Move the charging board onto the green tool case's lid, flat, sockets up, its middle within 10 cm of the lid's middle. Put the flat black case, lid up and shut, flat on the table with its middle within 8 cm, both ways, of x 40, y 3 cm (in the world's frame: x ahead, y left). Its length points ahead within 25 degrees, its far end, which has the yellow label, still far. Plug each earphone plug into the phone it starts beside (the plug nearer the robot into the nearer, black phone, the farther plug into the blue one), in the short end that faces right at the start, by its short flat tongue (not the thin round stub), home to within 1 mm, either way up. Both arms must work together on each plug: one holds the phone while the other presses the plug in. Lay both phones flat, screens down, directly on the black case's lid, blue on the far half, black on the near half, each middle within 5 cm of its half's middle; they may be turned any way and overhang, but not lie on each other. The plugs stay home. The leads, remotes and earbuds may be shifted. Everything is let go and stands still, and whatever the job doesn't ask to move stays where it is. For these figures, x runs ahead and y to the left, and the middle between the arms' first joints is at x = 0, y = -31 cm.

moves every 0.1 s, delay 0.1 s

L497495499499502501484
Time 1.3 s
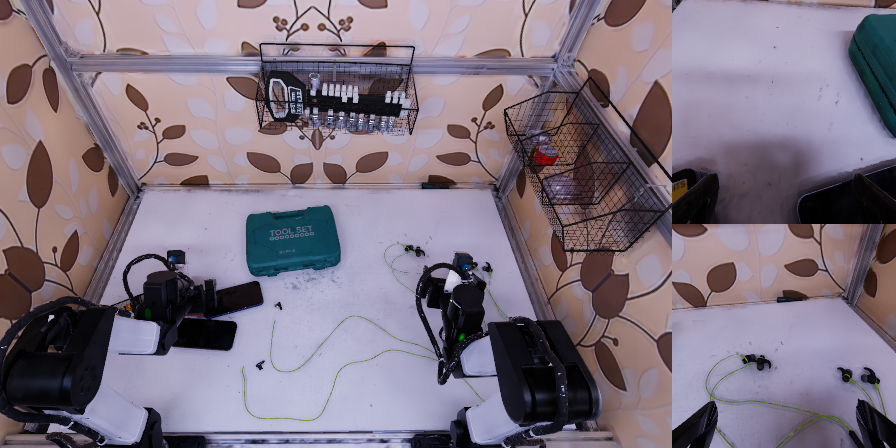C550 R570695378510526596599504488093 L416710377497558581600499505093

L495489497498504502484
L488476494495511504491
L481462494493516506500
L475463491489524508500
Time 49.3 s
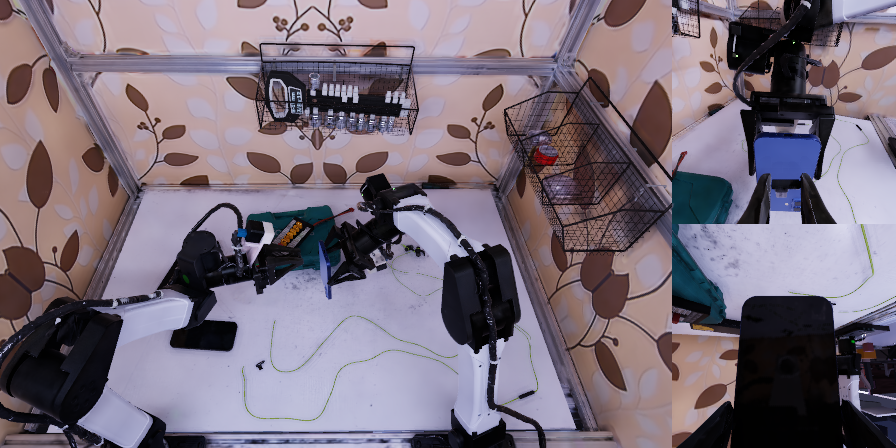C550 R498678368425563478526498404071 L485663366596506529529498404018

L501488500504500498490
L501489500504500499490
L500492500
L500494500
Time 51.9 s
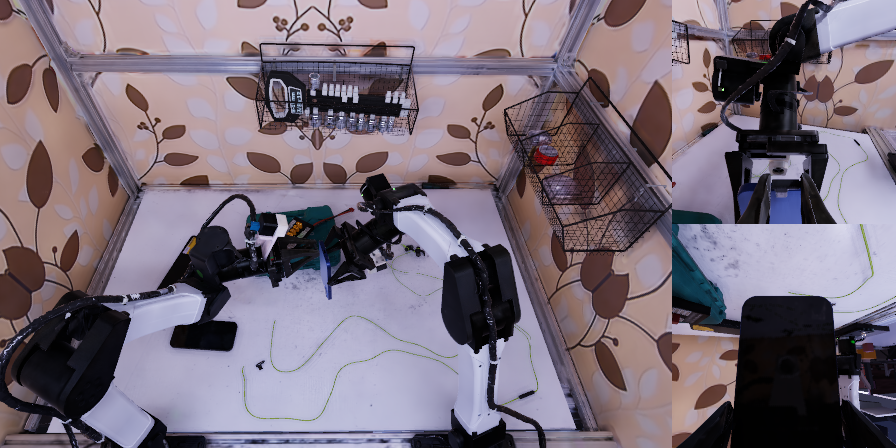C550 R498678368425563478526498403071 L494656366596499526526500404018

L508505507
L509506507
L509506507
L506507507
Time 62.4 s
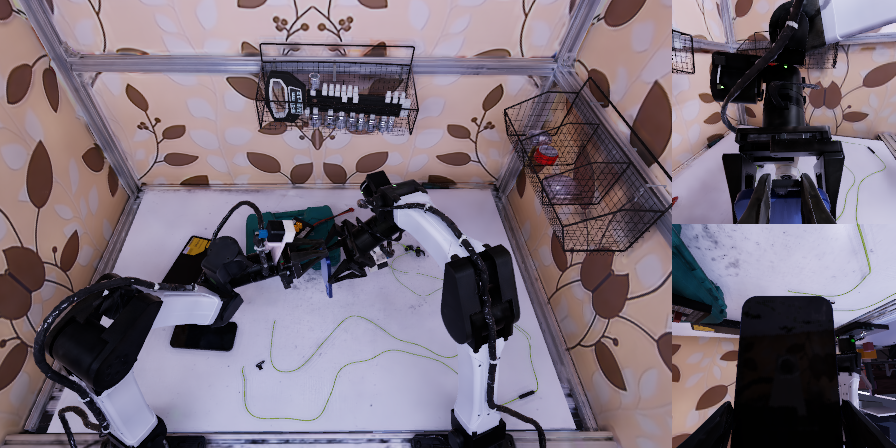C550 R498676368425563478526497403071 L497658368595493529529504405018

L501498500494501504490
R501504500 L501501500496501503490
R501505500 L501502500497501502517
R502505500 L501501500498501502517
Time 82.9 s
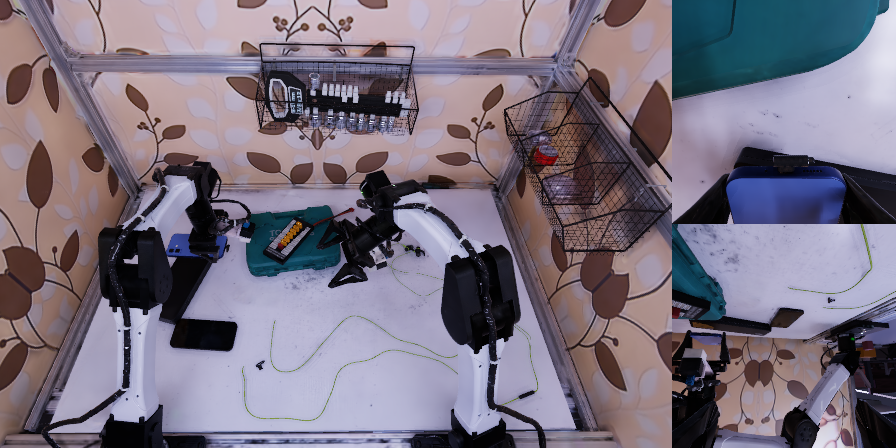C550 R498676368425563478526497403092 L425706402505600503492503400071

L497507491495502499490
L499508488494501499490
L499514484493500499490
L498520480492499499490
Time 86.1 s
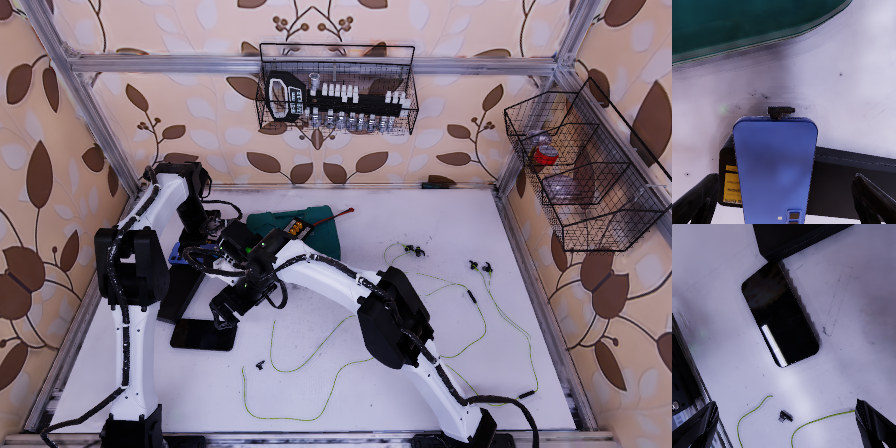C550 R446696350453588493541529587092 L418704397505600496496496400092

R461525506530468501500 L471472479503492499500
R465528506526473501500 L481479487504495499500
R470531508518482500500 L492485494504498499500
R473533510513489501500 L499488496
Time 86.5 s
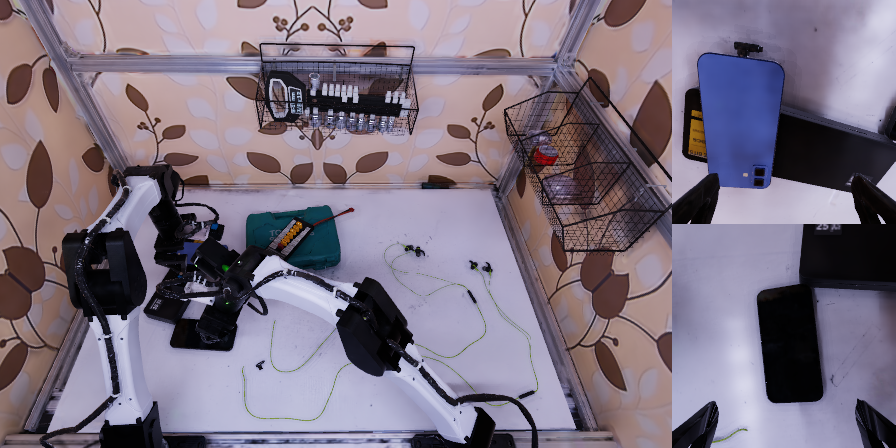C550 R436703349453588499513508599092 L409701391505600497504497400092

R478528511509494501500 L501485499
R484523509506497501500 L501482500503500499500
R487514508505498501500 L502481499
R489508507505499502500 L502481498
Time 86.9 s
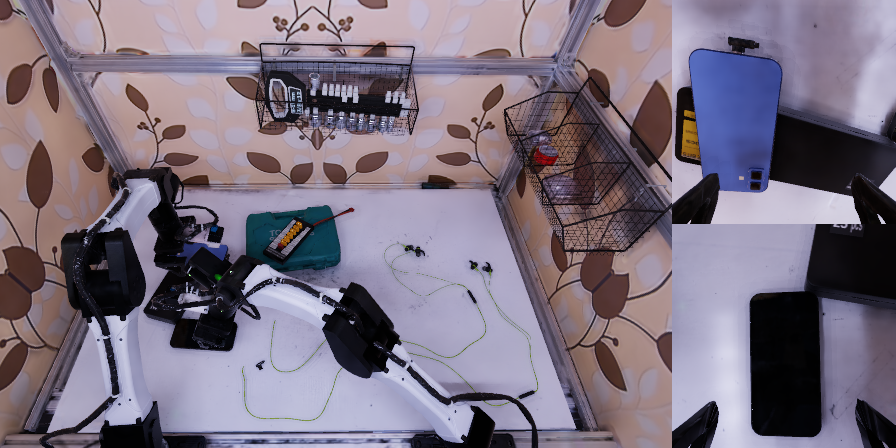C550 R433709350453588500509505599092 L409701391505600497504497400092

R490506506504499502500 L501482498
R491508505504499501500 L501485499
R492508504503499501500 L501491499
R492508504503499501500 L501498499
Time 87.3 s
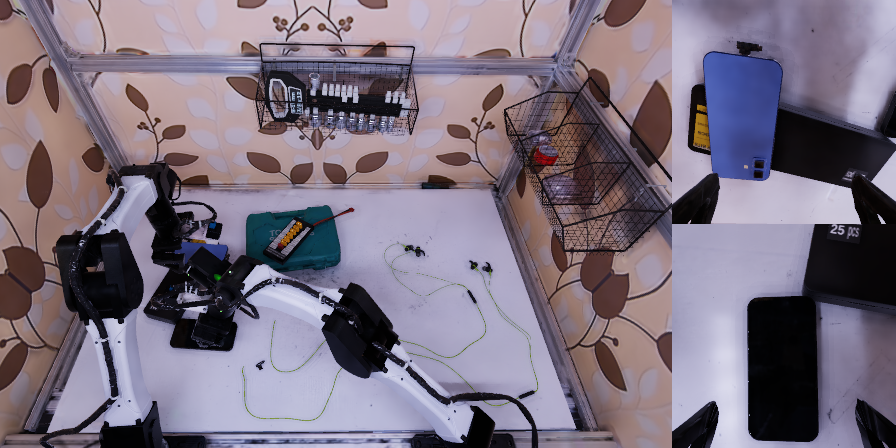C550 R432709351452588501509503600092 L409696391506600500504500400092

R494508503 L500502498
R496507502 L500502499
R498503502 L500502500
R499499502 L500502501
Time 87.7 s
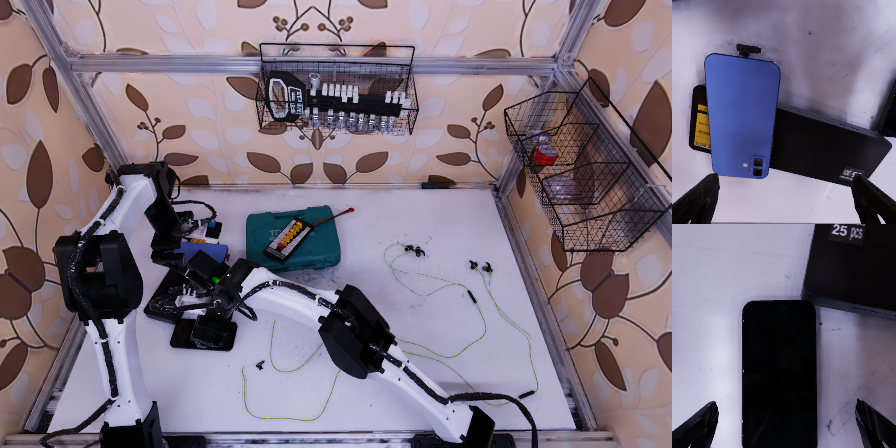C550 R430711351452588502508502600092 L409696391506600499504499400092

R499498501 L500502501
L500502501
L500502501
L499502501
L500502501
R500504497 L500502501
R500508494 L500502501
R500517492500499500500 L500502501
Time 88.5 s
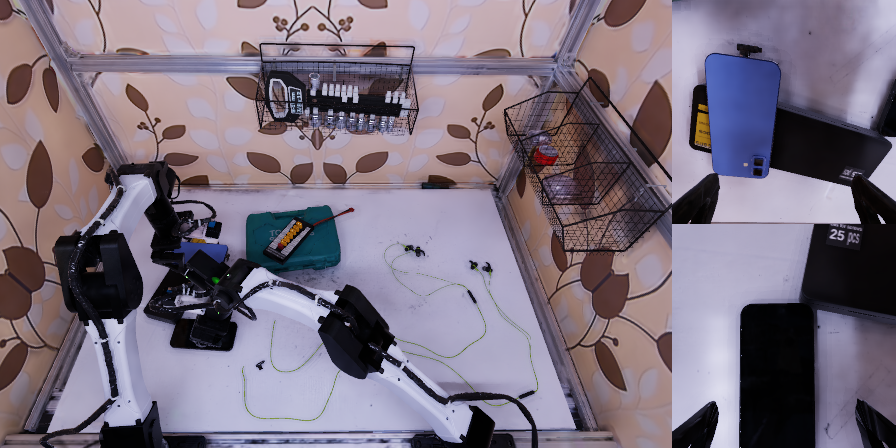C550 R429711352451587503508501600092 L409696391506600500504499400092

R501524490 L500503500
R500521493 L500503500
R499516497 L500503500
R499513500 L500503500
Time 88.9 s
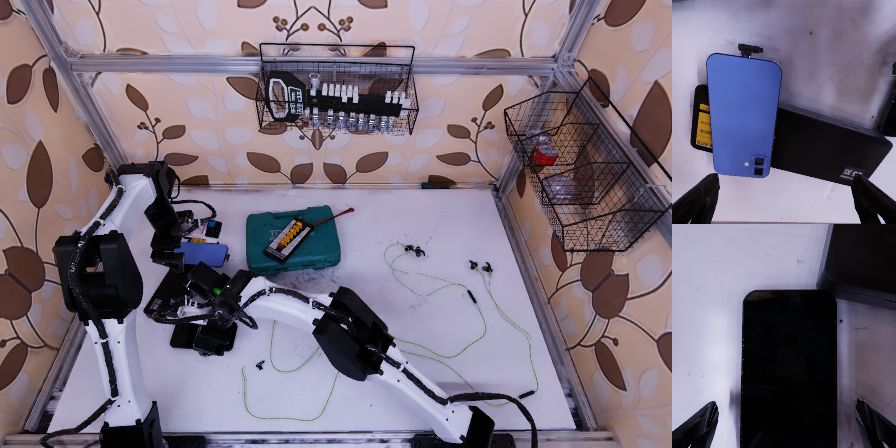C550 R430719349452588502506501600092 L409696391506600500504499400092

R501513500 L500503500
R501509500 L500503500
R502508499 L500503500
R503508499 L500503500
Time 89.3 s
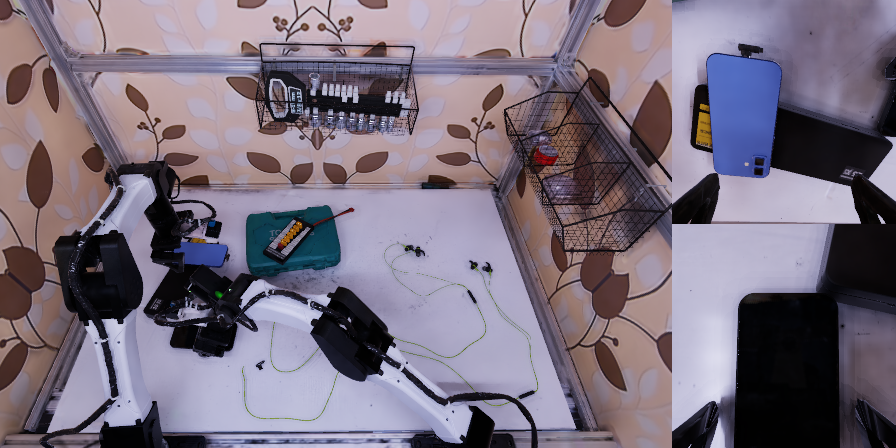C550 R429720350450587503506500600092 L409696391506600500504499400092

R504508498 L500502500
R505508498499501499460
R505509498499501499460
R504505498499500499477
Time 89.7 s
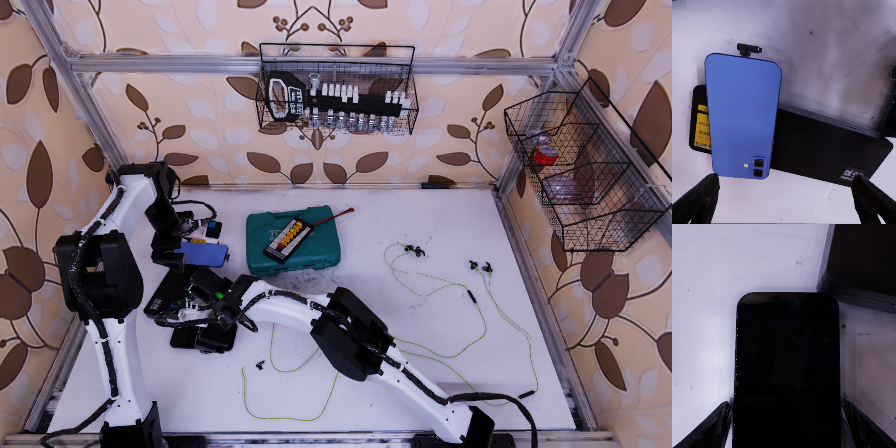C550 R429721349450587503506500600071 L409697391506600499504499400092

R504502498499500499480
R504502499499501499480
R504502498499500499480
R504502498
R504502498
R504502498
R504502498
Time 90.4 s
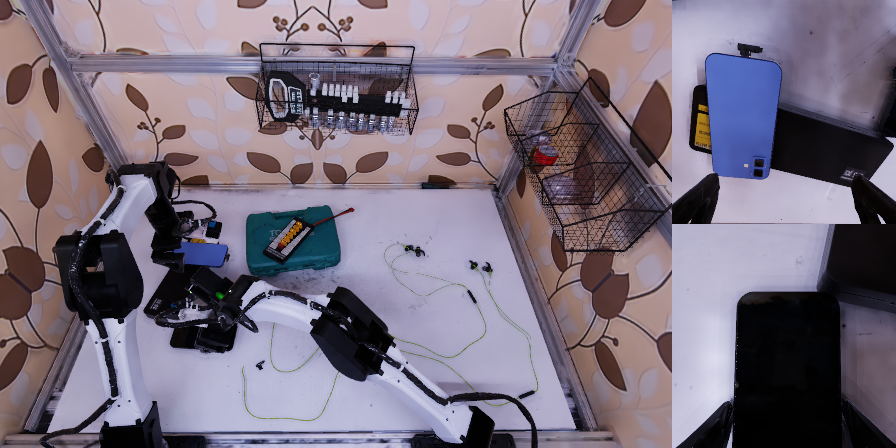C550 R429721349450586503506500600071 L409697391506600499504499400092

R504502499
R504502498
R504502499
R504502498
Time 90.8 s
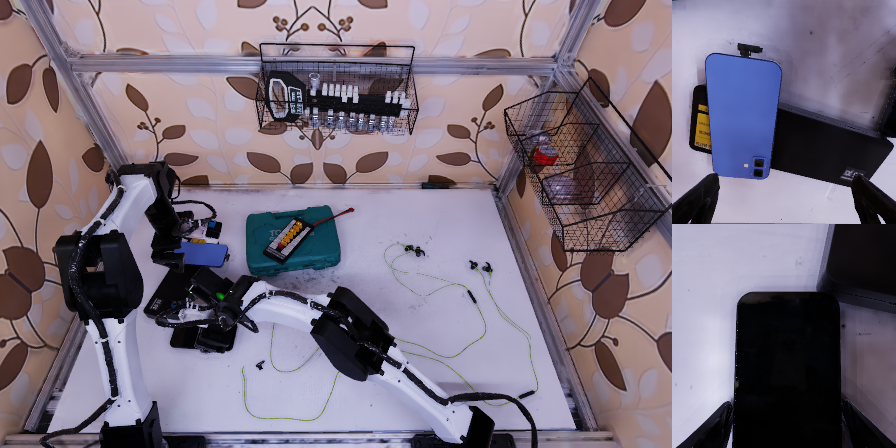C550 R429720349449586503506500600071 L409697391506600499504499400092

R504502499
R504502498
R504502498
R503502498
R503502499
R502501499
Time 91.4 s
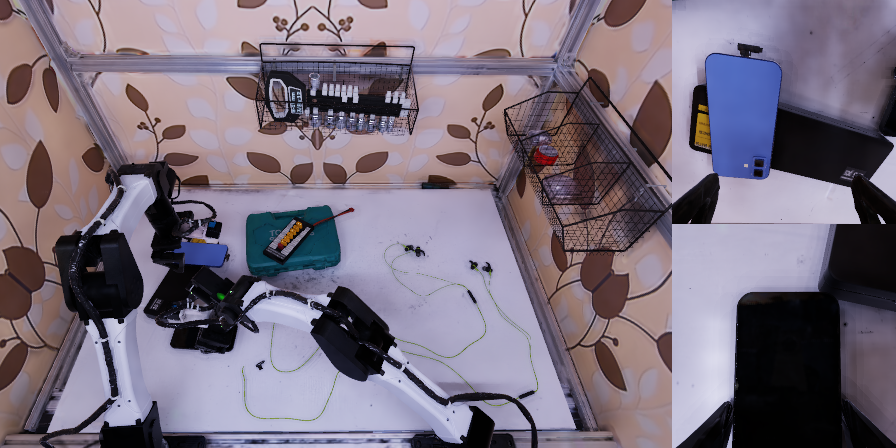C550 R429721349450586503506501600071 L409697391506600499504499400092

R502501499
hold
R501497500
R501493499
R503483498
R505472497
R508462496
R509451496
R508447498502501504490
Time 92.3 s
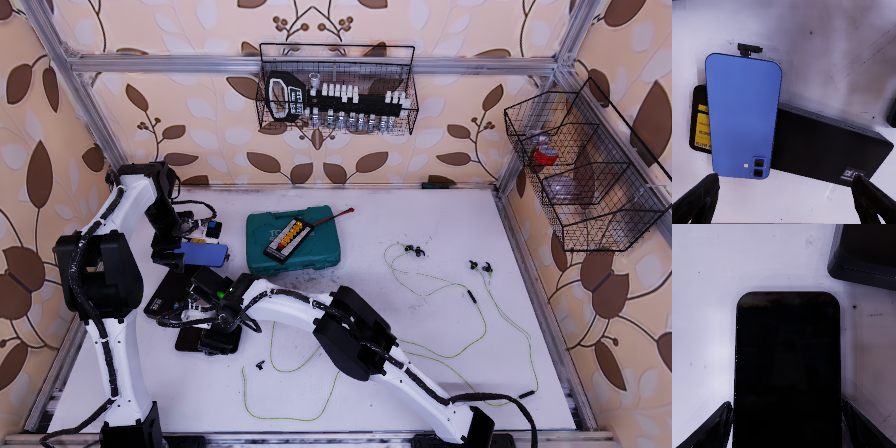C550 R434719346457590499506504600071 L409697391506600499504499400092

R504442500504500507490
R499441502506500510490
R496442504507500512490
R498444506504505513490
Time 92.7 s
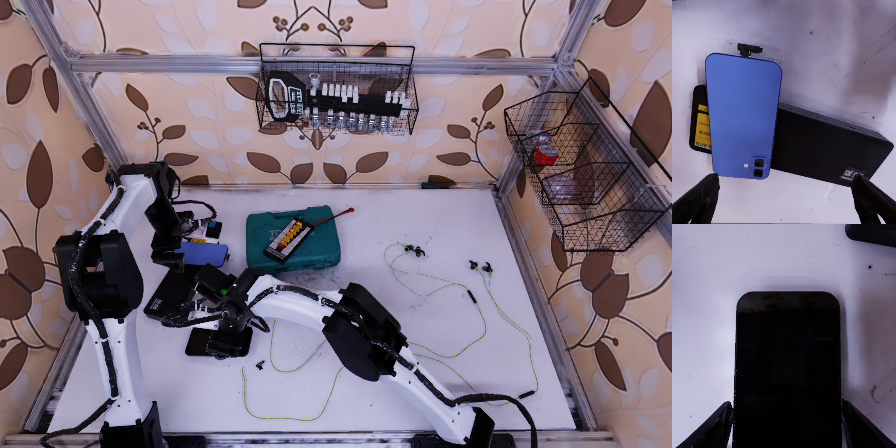C550 R441714343462592496507507600071 L409697391506600499504499400092

R500446509501509513490
R504446514493518513490
R508445519487526514490
R512445522482532514490
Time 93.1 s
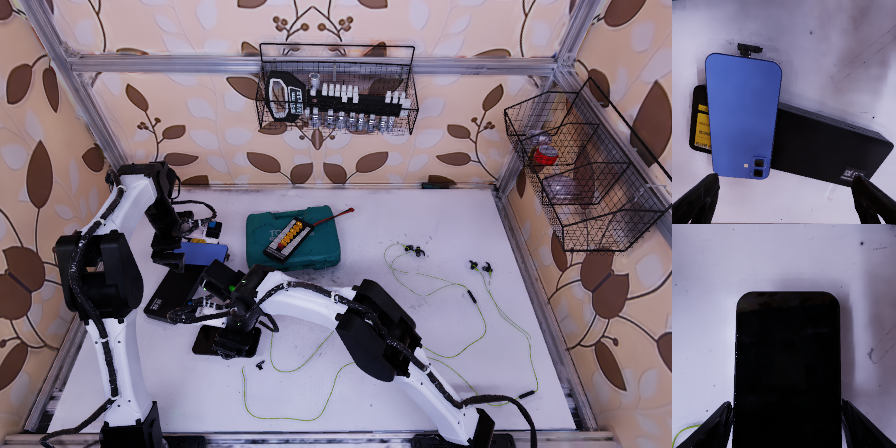C550 R448709342462592494519514597071 L409697391506600499504499400092

R514446520479535514490
R513447517477536513490 L504500494500495501500
R512449515476536513490 L508500489499489501500
R511451515476536513490 L520495475498475502500
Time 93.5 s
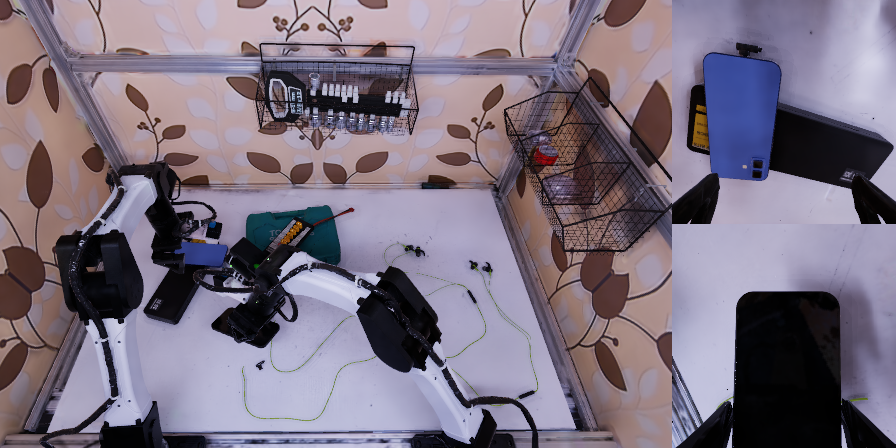C550 R458703347459590487553535577071 L409700389506600496507496400092

R512453515476536512490 L529483468500463503500
R513453516476535512490 L539477461503453504460
R512453516476535511490 L542479460504446505460
R513453517476534511490 L540489459503441505462
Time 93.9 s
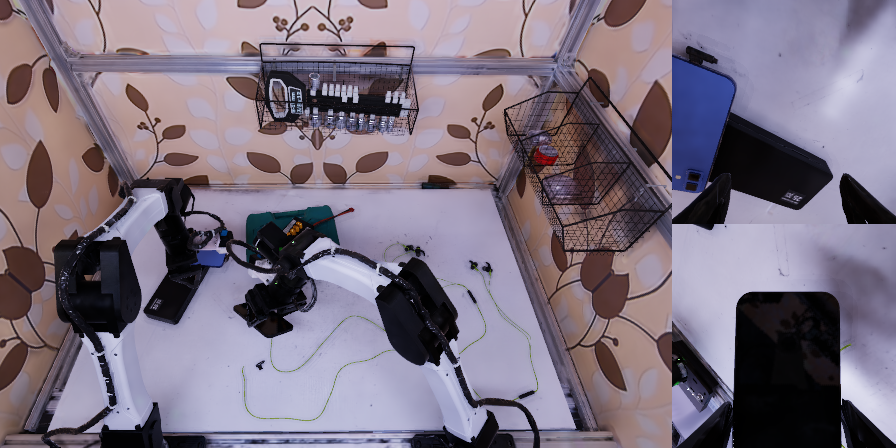C550 R468699350454586479577551539071 L421698374505600493542491410053

R513454517476534511490 L539497461502437506483
R514456517475533511490 L539502461502436506491
R514457517475533510490 L539502462503435506500
R514458517474532510490 L539502462505434505500
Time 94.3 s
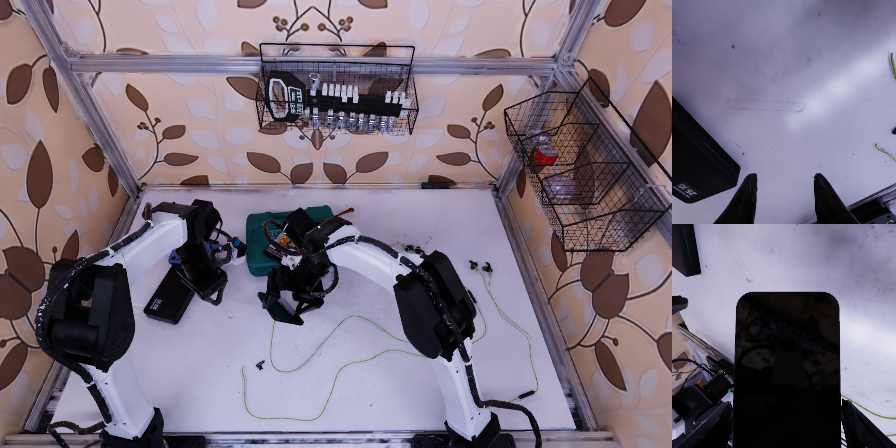C550 R476695353446580474584554494071 L435700358502600490584493446037

R514459517474532510490 L538503463506433505500
R514459517474532510490 L539505464506433505500
R515459517474531509490 L539507464506432504500
R515459518473531510490 L537510467507435504500
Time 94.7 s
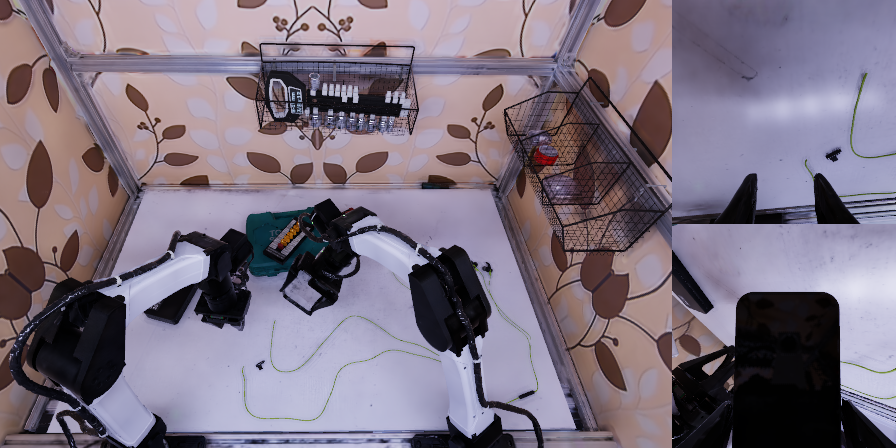C550 R484692357438572470575544450071 L449704342500600491600500500037

R516459518473530510490 L534512469507438504500
R517461518471530510490 L525513481508449503500
R517461519471529510490 L517514491508460501500
R516461518472527510490 L508511501507473501500
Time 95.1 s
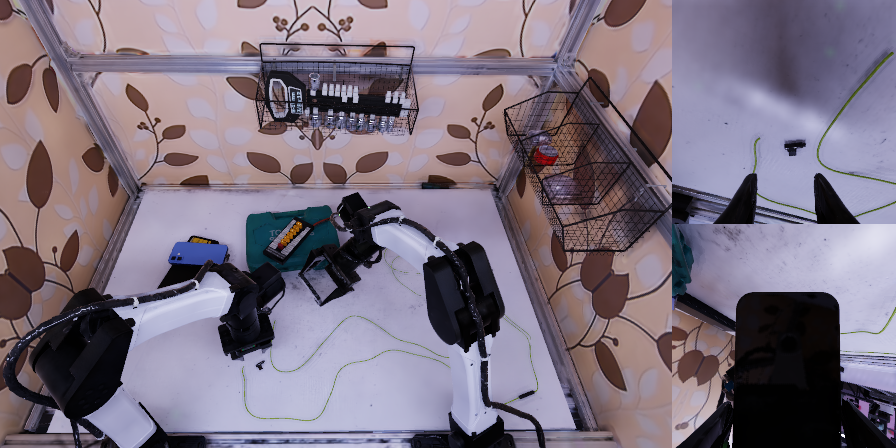C550 R492689362428563471553522418071 L460710331499600492589504545037

R516462517473526510490 L503509506507484500500
R510464513480520510490 L501504507506491501500
R506467510486516509490 L499503505505496502500
R499467507494509509490 L499500504504498502500
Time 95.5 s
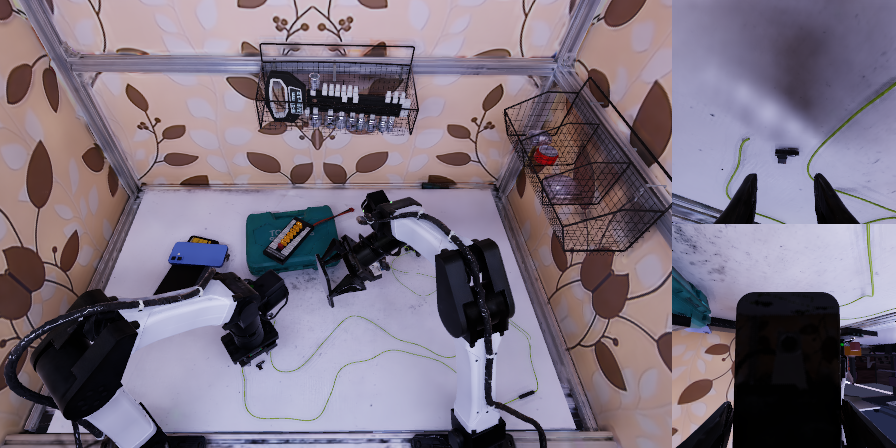C550 R499686366421555473531496405071 L461712331502600495582502558037

R496468506500505509490 L498500503503499502500
R495469507504502509490 L498500502503499503500
R495471507506502508490 L497500502503500503500
R496471508507501508490 L497500501503500502500
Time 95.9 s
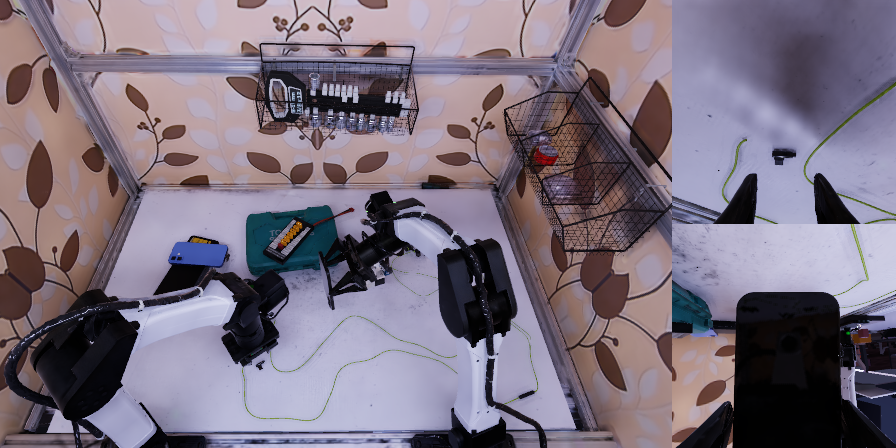C550 R498685366420553472527491404071 L461712332501600496581501558037

R496471508507501508490 L498500501
R496474508508501507490
R496481507507500505490
R497489506505500503490 L501498501
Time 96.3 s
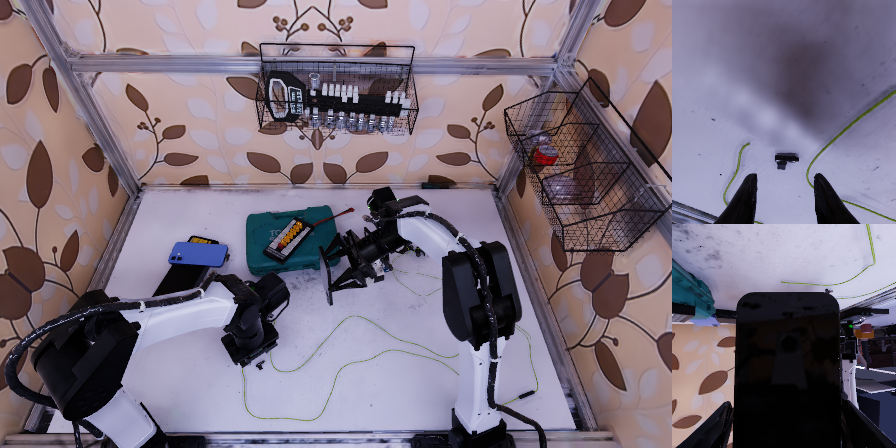C550 R498679367417550475526496404071 L460713332499600498581502558037

R498497504
R499502502
R500503501
R500503500
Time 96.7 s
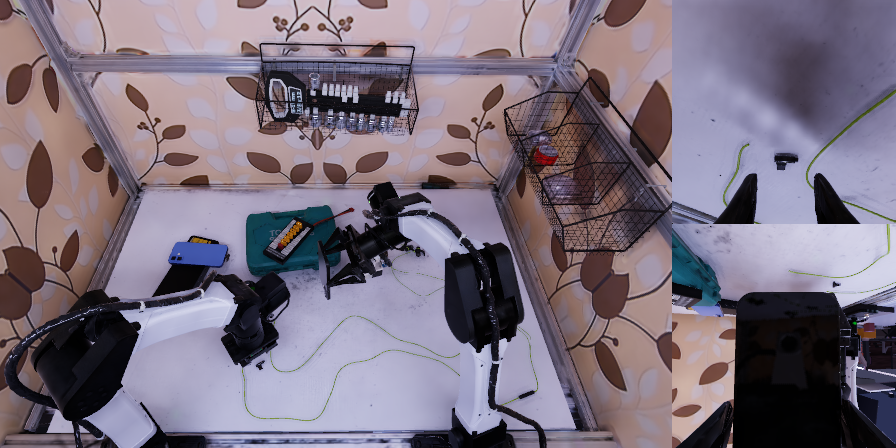C550 R497678367416549476527499404071 L460713332499600498581502558037

R500503500
R500503500
R500503500
R500503500
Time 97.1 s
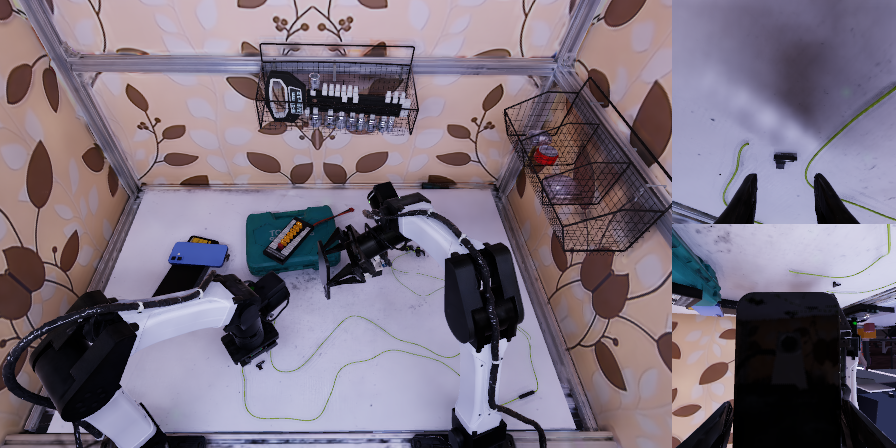C550 R497678367416549476527499404071 L460712332500600499581501558037

R500503500
R500503500
R500503500
R500502500 L500504499499502500500
R500502500 L500508498499503500500
R500502500 L499515497499504500500
R500502500 L499520496499505500500
R500502500 L500520497499505501500
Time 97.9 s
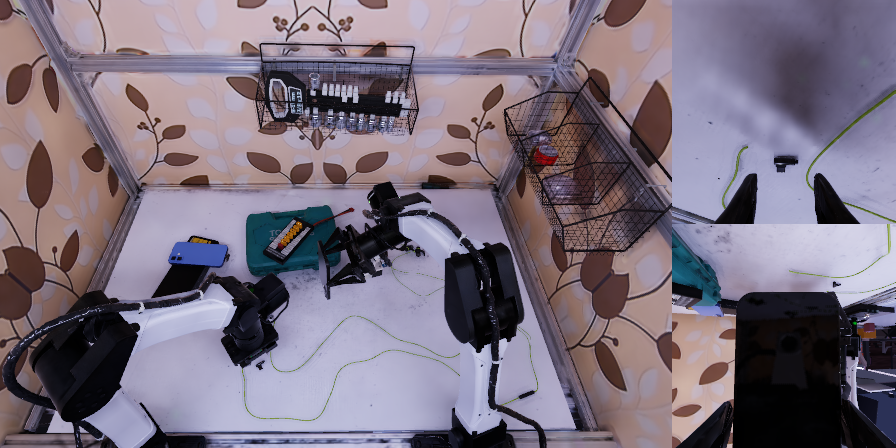C550 R497678367416549476527499404071 L460715332500600499582501557037

R501502500 L501518499499504501500
R501502500 L502513500
R501502500 L500510500
R500502500 L499507499
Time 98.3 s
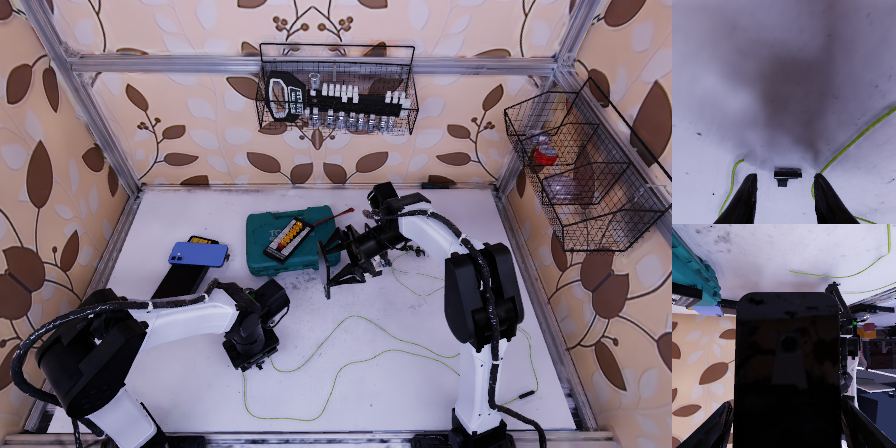C550 R497678367416549476526499404071 L461717332501600499583500555037

L498507498
L498507498
L498507497
L498506498
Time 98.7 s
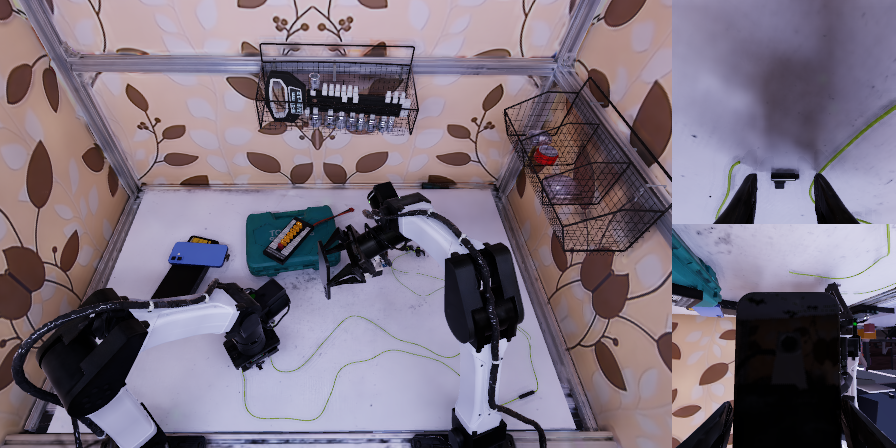C550 R497678367416549476526499404071 L461718332500600499584501555037

L498503498
L499504500
L500506500
L500507500
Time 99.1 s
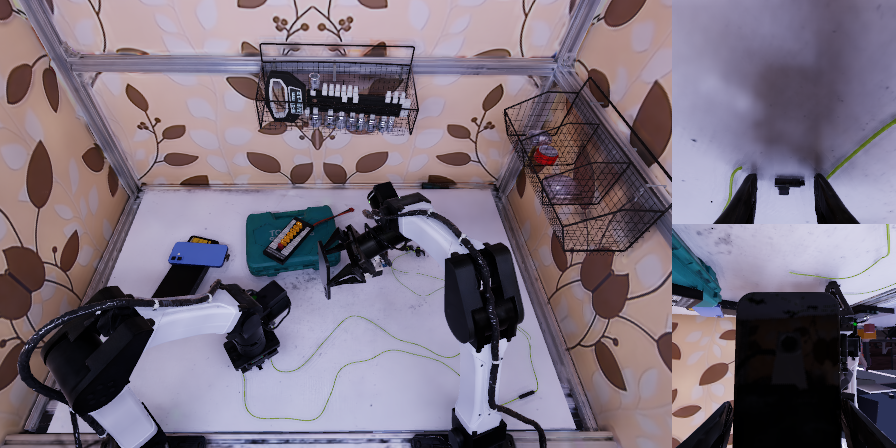C550 R497678367416549476526499404071 L460720331499600498584502554037

L500506500
L500504501
L499504500
L499504500
L499504500
L499504500
L499504500
L499504500
L499504500
L499504500
L500504500
L499504500
L499504500
L499504500
L499504501
L498504502
L498504502500499500472
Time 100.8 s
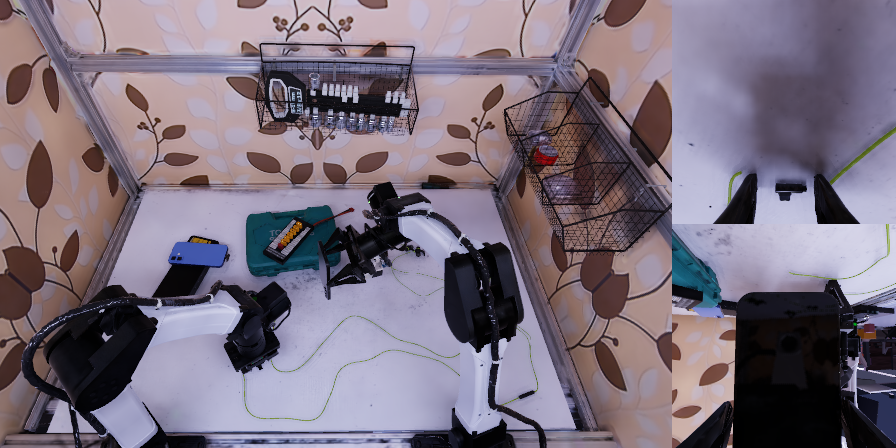C550 R497678367416549476526499404071 L460720331499600498584502553037

L498504502500499500472
L497504499499499500485
L496504498499499501493
L496504498499499501493
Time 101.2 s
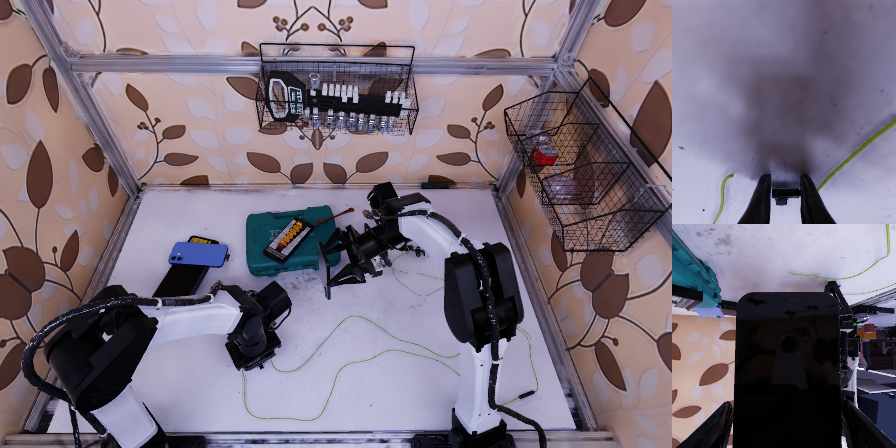C550 R497678367416549476526499404071 L461720332500600499585500553018

L496503498499499501493
L496504498
L496504498
L496504498
L496503498
L496503497
L496503498
L496503498
L496503498
L496504498
L496503498
L496503498
L496503498
L496504498
L496500498
L495496498
L495484499500501499490
L494471501501502497490
L498458507506508488490
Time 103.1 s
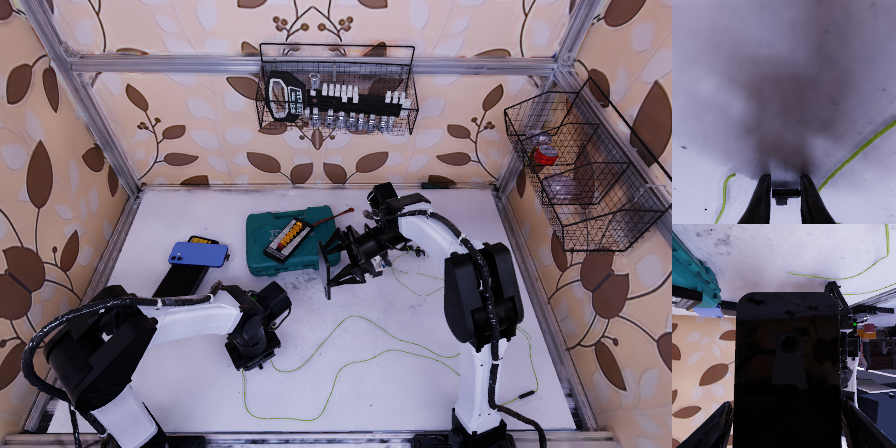C550 R497678367416549476526498404071 L460719331500600499585501552018

L505449513510512480490
L513447518514518473490
L517451517516523470490
L521455517520526470490
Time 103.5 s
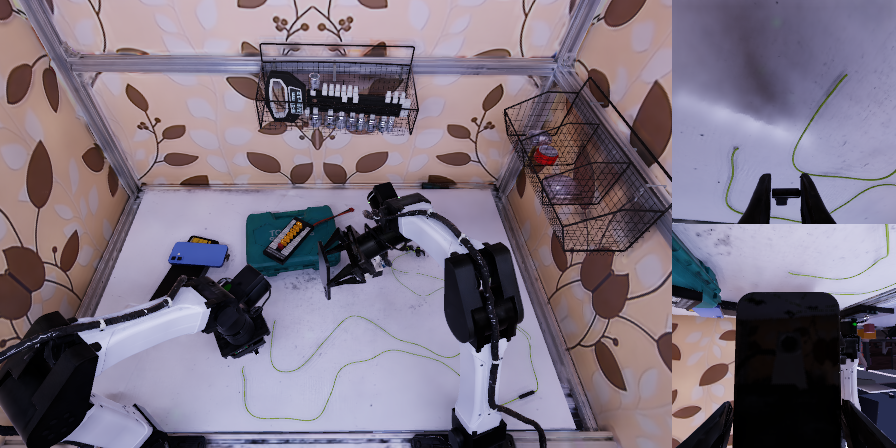C550 R497678367416549476526498404071 L460704336522597510588476540018

L526454520524528470490
L529451523529530470490
L530447526533530470490
L530445526537529472490
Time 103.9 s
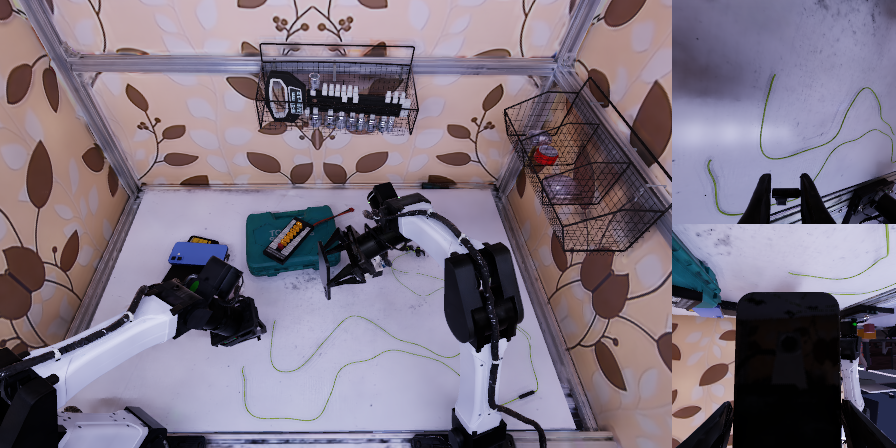C550 R497678367416549476526498404071 L464695341548585521585449511018

L530442526540529473490
L530440525544528475490
L528438526547527476490
L527436525549526478490
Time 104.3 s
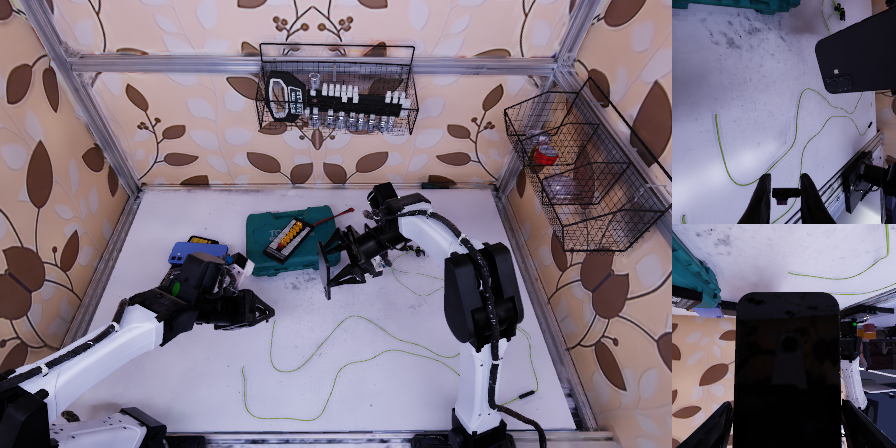C550 R497678367416549476526498404071 L469687347569565530572436474018

L526432525551525478490
L525430524553524481490
L523433522554523483490
L521435519555522485490
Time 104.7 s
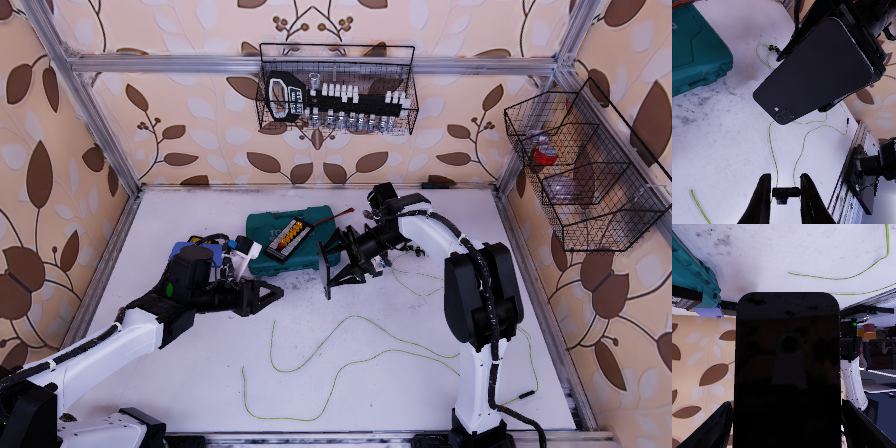C550 R497678367416549476526498404071 L475676355584540536554445436018

L519435517556520486490
L518437515555518488490
L517438513554517489490
L519446511546513490490
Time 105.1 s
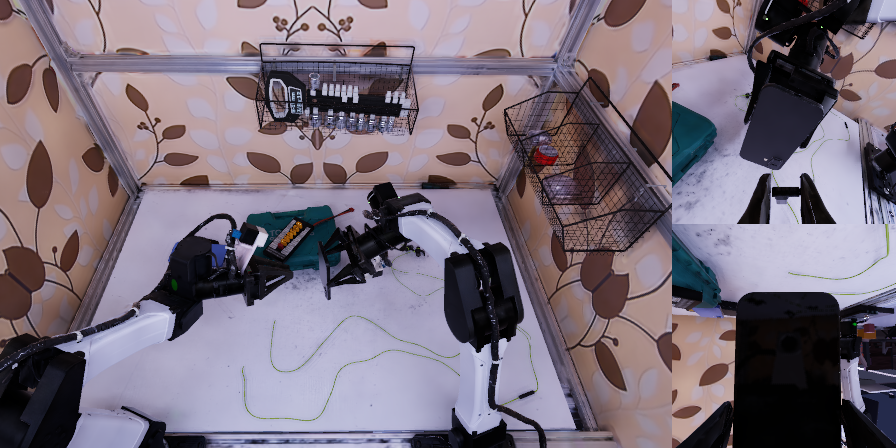C550 R497678367416549476526498404071 L481668361592520533537472412018

L520452510539511491490
L517459506529507492490
L515466502522506493490
L510468499517504494490
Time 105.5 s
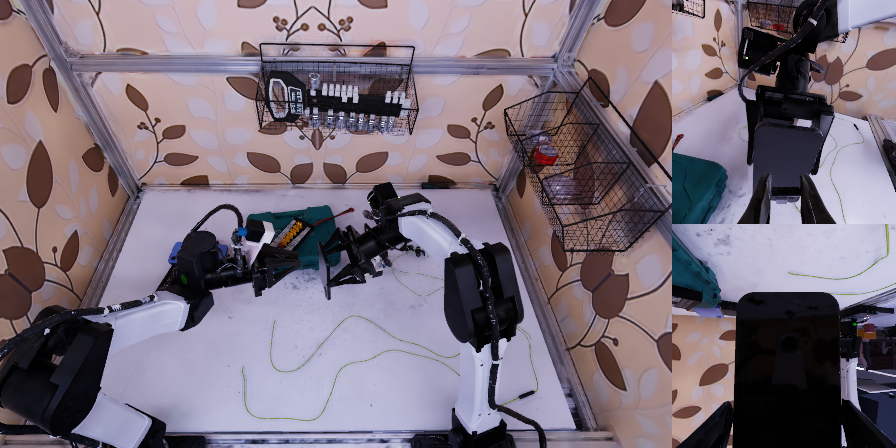C550 R497678367416549476526498404071 L485665365595511530531491405018

L507469500514503494490
L504470501512503495490
L504472501511502495490
L504473501511502496490
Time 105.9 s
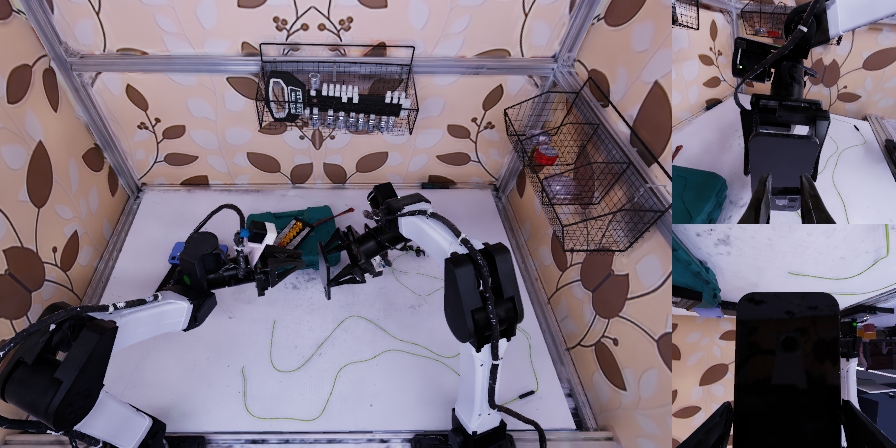C550 R497678367416549476526498404071 L486663365595509530530494405018

L503474501510502496490
L503477500509502496490
L502485499506502497490
L501492498503502499490
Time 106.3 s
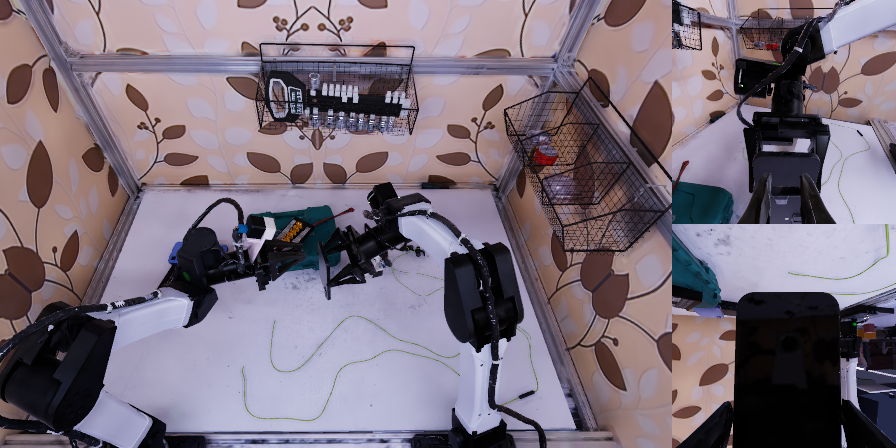C550 R497678367416549476526498404071 L487658365596503529529500404018

L500497498
hold
hold
hold
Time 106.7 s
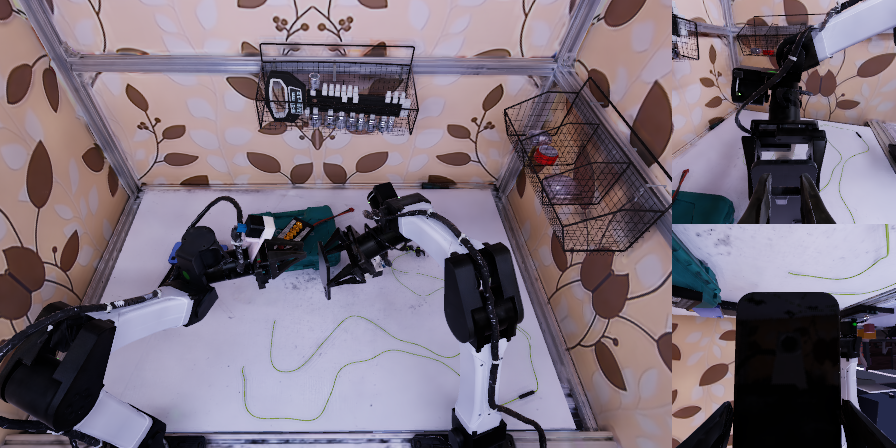C550 R497678367416549476526498404071 L487657365596502528528502404018

hold
L502497501498499499490
L504493502498498497490
L510491504498497497490
L515490506498497496490
L517492508498497497490
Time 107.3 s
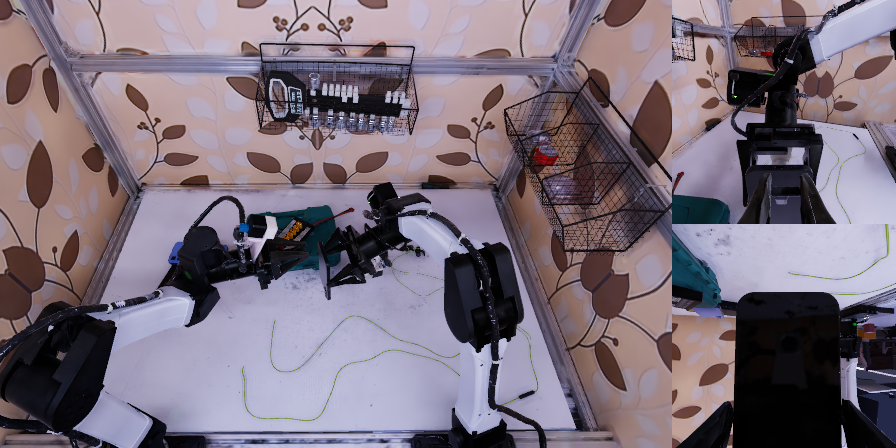C550 R497678367416549476526498404071 L490655364596501527527501404018

L515498510498496498490
L512503511497496499490
L510505510497496499490
L508505510498497499490
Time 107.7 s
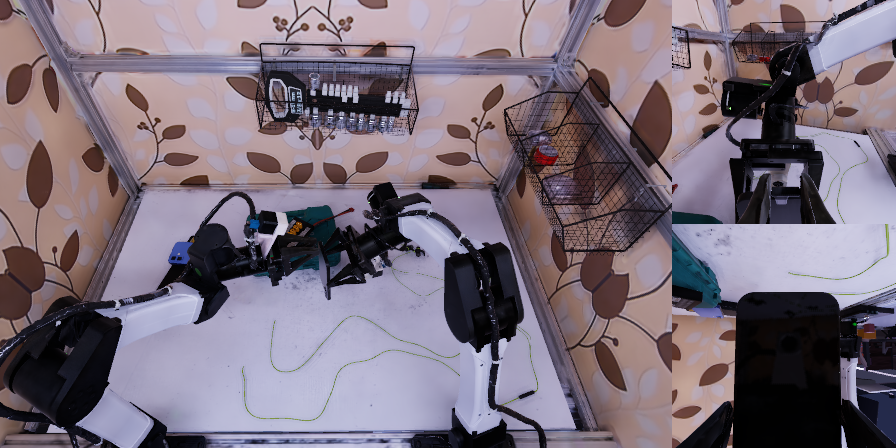C550 R497678367416549476526498404071 L494654365596500527527501404018

L508506509498497499490
L507506508499497499490
L505506507499497499490
L503505506
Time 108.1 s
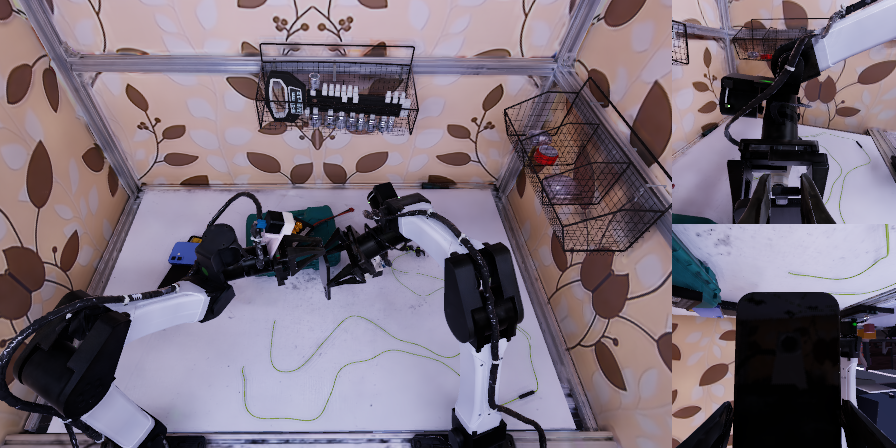C550 R497678367416549476526498404071 L496656366596501528528500404018

L501503506
L501503505
L501503505
L501504505
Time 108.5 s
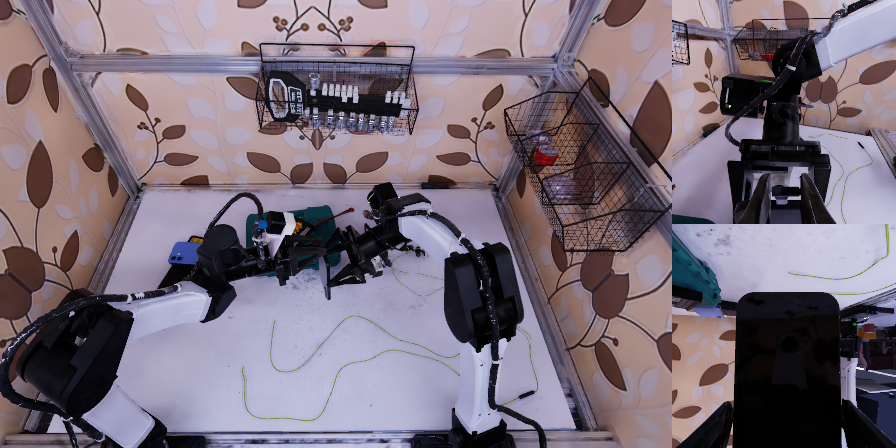C550 R497678367416549476526498404071 L497655366596500528528500404018

L501504505
L501503504
L500501502
hold
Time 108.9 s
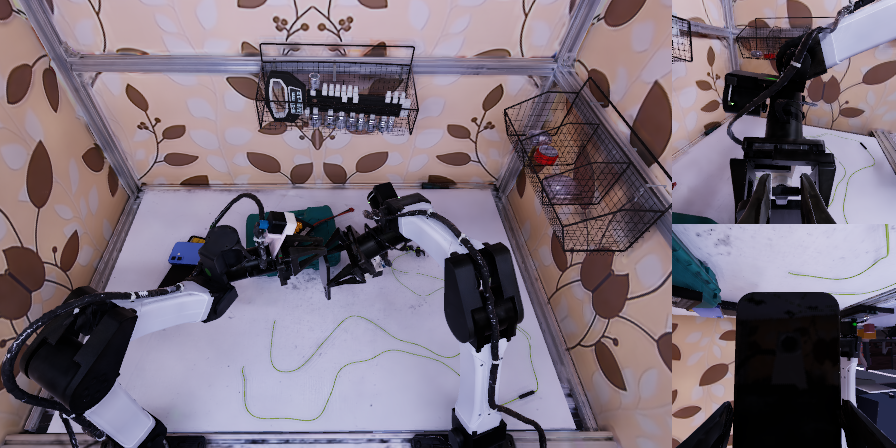C550 R497678367416549476526498404071 L497656368595500530530499405018

hold
hold
hold
hold
